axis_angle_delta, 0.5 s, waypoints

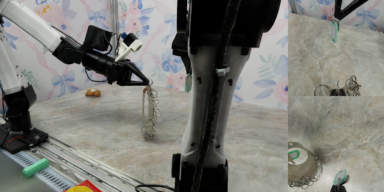R 257 -155 233, 37 30 -88, 33 -93 -17, 2. L 220 -27 189, 29 -91 -31, -95 -31 5, 2. Camera -304 -423 361, 76 57 -31, 60 -80 -1

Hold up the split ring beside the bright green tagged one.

right position: 0.0 0.0 0.0; rotation: 0.48 -0.22 0.85 0.8; gripper: 0.0
left position: 0.6 0.0 3.8; rotation: -0.77 -0.58 0.25 7.5; gripper: 0.0
